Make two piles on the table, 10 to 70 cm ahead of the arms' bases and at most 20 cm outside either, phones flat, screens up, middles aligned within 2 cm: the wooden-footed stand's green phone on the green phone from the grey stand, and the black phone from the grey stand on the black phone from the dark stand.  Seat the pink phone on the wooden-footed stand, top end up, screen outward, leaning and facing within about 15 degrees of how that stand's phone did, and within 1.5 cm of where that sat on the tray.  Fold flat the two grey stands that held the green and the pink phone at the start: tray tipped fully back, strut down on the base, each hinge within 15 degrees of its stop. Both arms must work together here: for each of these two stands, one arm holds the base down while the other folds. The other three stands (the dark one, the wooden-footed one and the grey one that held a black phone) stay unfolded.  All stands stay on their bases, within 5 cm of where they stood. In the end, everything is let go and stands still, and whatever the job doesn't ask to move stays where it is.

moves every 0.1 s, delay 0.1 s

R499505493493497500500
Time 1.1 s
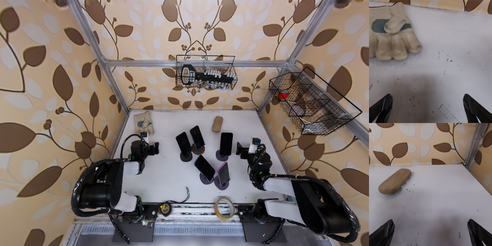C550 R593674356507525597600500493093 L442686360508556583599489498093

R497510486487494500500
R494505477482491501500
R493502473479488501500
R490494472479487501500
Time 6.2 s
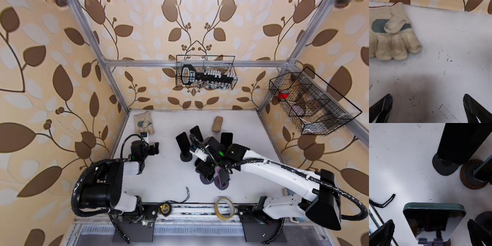C550 R519668319462590522553501585093 L442686360508556583599489498093

R501510502
R502509502
R503509501
R503510501
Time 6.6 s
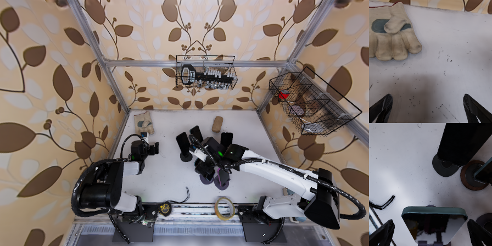C550 R518669320461589523553501585093 L442686360508556583599489498093

R503508501
R502505501
hold
hold
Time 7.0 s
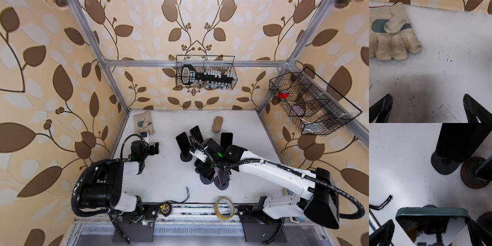C550 R519672320463590523555501584093 L442686360508556583599489498093

hold
hold
hold
R500500499500500500460
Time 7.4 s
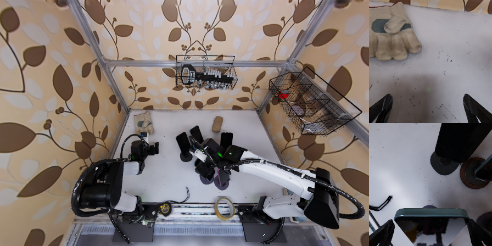C550 R519672320463590524555501584093 L442686360508556583599489498093

R500500500500500500460
R500500500500500500460
R500499500500500500460
R500499500500500500460
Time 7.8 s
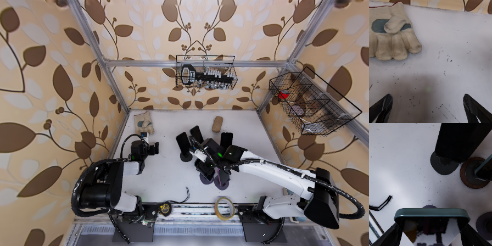C550 R519672320463590523555501584071 L442686360508556583599489498093

R500499500500500500460
R495490503
R490480506
R495461516503502499490
R501443525507504500490
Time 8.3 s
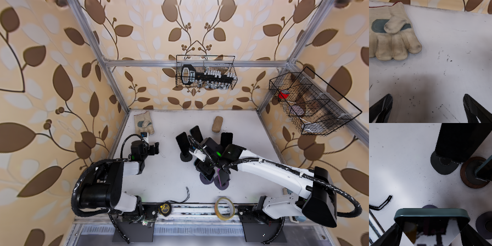C550 R518671321465591523555501584071 L442686360508556583599489498093

R518435537512507497490
R533439546513509493490
R546449552513509489490
R550456552511508488490
